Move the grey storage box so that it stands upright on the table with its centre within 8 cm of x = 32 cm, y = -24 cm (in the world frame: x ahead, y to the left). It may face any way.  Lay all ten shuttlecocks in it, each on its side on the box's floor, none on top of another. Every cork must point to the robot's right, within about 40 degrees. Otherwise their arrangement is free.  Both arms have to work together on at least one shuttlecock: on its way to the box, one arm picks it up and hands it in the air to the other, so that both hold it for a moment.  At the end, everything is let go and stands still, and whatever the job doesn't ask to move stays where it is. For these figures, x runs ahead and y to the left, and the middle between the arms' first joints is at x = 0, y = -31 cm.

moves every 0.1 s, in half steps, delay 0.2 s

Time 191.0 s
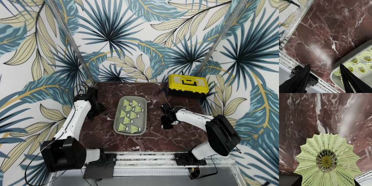C551 R552703318485599498515500401038 L430663324492599512571498571074

R495512496496498498482
R495512496496498498486
R495512496496498498486
R495512496496498498486
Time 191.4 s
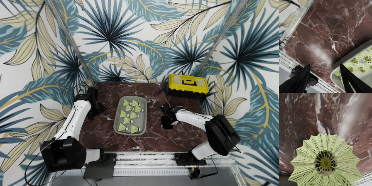C551 R552703318485599497514499401027 L430663324492599512571498571074

R495484496
R495456496
R495434496497490497490
R496418498501482498490
R500426496502466496490
R505442489501454494490
R506456485501444492490
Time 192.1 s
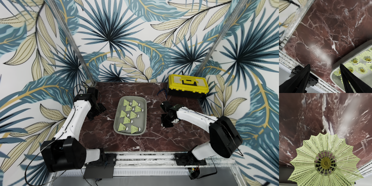C551 R551692319485599498521501402027 L430663324492599512571498571074

R505458487501440492490
R501456492506436492490
R496452498508436492490
R491456501508436492490
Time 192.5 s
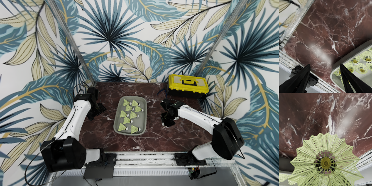C551 R550688318487599494541500409027 L430663324492599512571498571074

R487460501506436492490
R484468502506436492490
R480476500504436491490
R480484500502436490490
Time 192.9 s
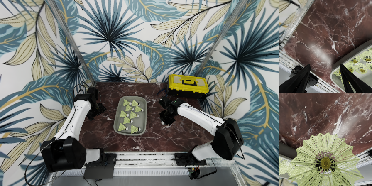C551 R546682318489599495565504424027 L430663324492599512571498571074

R477486503502436490490
R473486506502436490490
R472488505504436491490
R472490505504436491490
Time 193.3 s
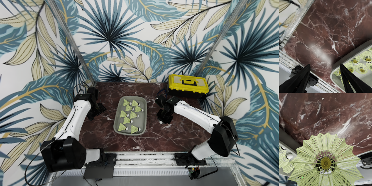C551 R541680317493600493584503446027 L430663324492599512571498571074

R473492506504438491490
R473494508503438493490
R472496510503438493490
R471496507503436493490
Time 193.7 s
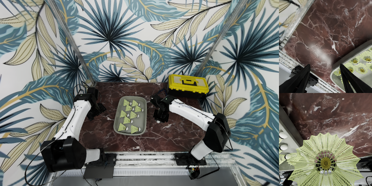C551 R536679317496600493596502471027 L430663324492599512571498571074

R468496508503436493490
R468498508501436492490
R468498508501436492490
R469498506501436492490
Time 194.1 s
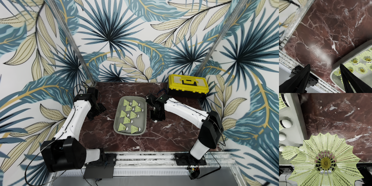C551 R530679318500600493600500502027 L430663324492599512571498571074

R469498506501436492490
R469498506501436494490
R471500507501436494490
R471502507499436493490
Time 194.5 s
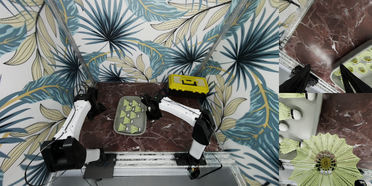C551 R525679318502600494596499527026 L430663324492599512571498571074

R469504506499436491490
R467504506499436491490
R468506504499436493490
R471506503497436492490
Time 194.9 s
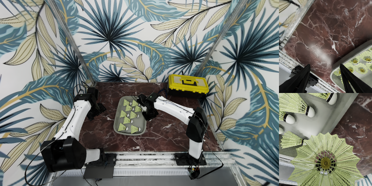C551 R519679319506600495583498555026 L430663324492599512571498571074

R470508505497436492490
R470510505497436492490
R471512503497436492490
R471514503497434492490
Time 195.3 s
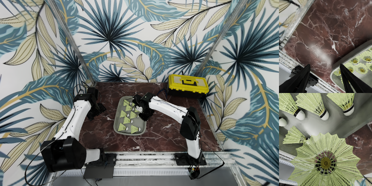C551 R515680319508600496567498574026 L430663324492599512571498571074

R472514503497436492490
R482512501497452492490
R485512500497456492490
R487512499497458492490
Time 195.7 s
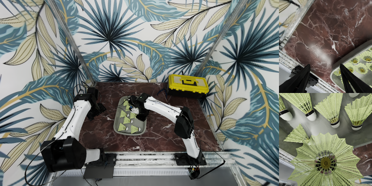C551 R511683320511599497544498590026 L430663324492599512571498571074

R485512500497458492490
R487512499496466494490
R488512497496468494490
R490512498496468494490
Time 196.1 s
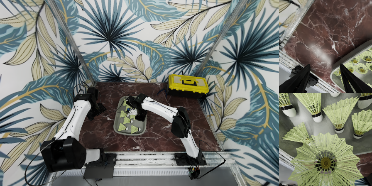C551 R509684320512599498531498595026 L430663324492599512571498571074

R486514498496464494490
R488512497496470494490
R493510497498478495490
R497506497498486495490
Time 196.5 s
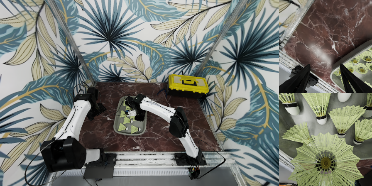C551 R508685320513599499519499598026 L430663324492599512571498571074

R500504496498490495490
R500504496498490495490
R500506496498492495490
R498506495498492495490
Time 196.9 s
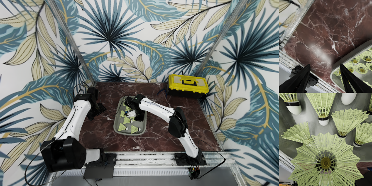C551 R508685320514599499516499599026 L430663324492599512571498571074

R497506497498492495490
R497506497500492496490
R498506495500492496490
R498506495498492495490
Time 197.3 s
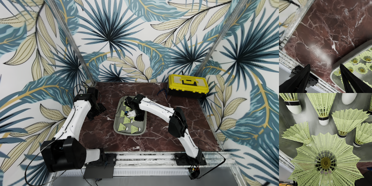C551 R508685321514599499516499599026 L430663324492599512571498571074

R498506495497494497490
R500506496497494497490
R500506496497494497490
R500506496497494497490
R500506496497494497490
R500506496497494497490
R500506496499494497490
R497504497
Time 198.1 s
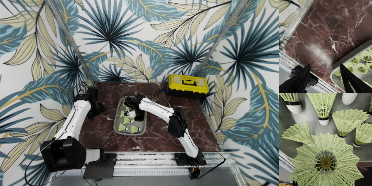C551 R508686320515599499514499599026 L430663324492599512571498571074

R497502497
hold
hold
hold
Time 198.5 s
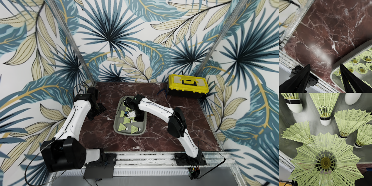C551 R508686320515599499513499599026 L430663324492599512571498571074

R507528499
R514554497
R517568496
R507554505
R491530516509500510490
R488518519508500512490
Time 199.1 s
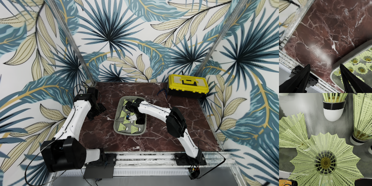C551 R512697317521598495512503599026 L430663324492599512571498571074

R490512518507502509490
R495512513506502507490
R498508510504502506490
R501508509
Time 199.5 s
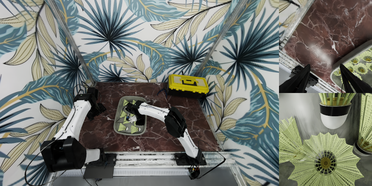C551 R510701318517598497511501599026 L430663324492599512571498571074

R503504508503502503514
R503500508503502503511
R503498508501502503508
R504496506
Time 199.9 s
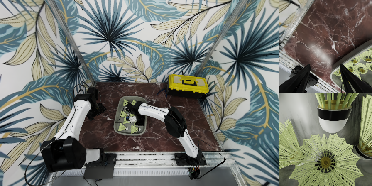C551 R510702318517599498511500599037 L430663324492599512571498571074

R504496506
R504496506
R504470506
R504444506
R502402505502506505509
R500366504502510510509
R526352505502516516505
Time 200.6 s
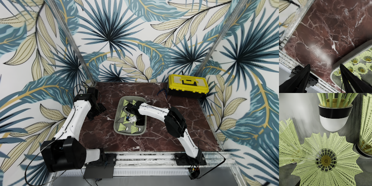C551 R509697319516599498511500599043 L430663324492599512571498571074

R556348502500522520500
R585384499498524519500
R597426498497522518500
R594464494496520516500
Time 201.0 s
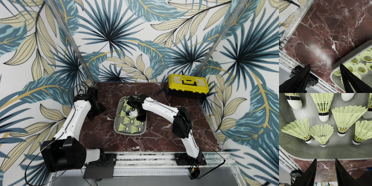C551 R514678321508600500518498598045 L430663324492599512571498571074

R581482500499516517500
R572486509504514521500
R569484512507512525500
R570482515511512526500
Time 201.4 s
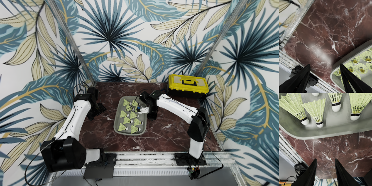C551 R531676320505600496529503596045 L430663324492599512571498571074

R569482516512510527500
R568484514513510525500
R563486516514508523500
R555488515513506521500
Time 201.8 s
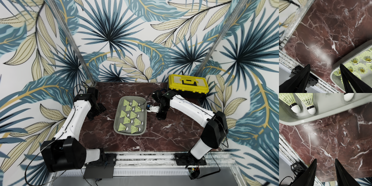C551 R545675321497600498537503593045 L430663324492599512571498571074

R545488513513504521500
R535490510512502518500
R520488509511502515500
R514488508510500513500
